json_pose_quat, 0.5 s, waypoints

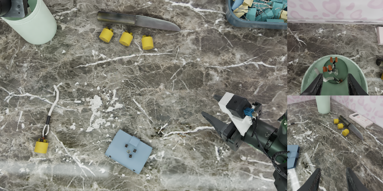R 296 -165 153, 55 69 -48, 78 -62 -1, 44. L 560 283 163, 60 -3 -80, -4 -100 0, 43. Camera 225 4 768, 16 -2 -99, -1 -100 2
{"right": {"position": [0.296, -0.165, 0.153], "rotation": [0.224, -0.775, -0.371, -0.460], "gripper": 0.044}, "left": {"position": [0.560, 0.283, 0.163], "rotation": [0.007, 0.949, -0.020, 0.315], "gripper": 0.043}}

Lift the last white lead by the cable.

{"left": {"position": [0.540, 0.284, 0.189], "rotation": [0.011, 0.953, -0.018, 0.302], "gripper": 0.044}}
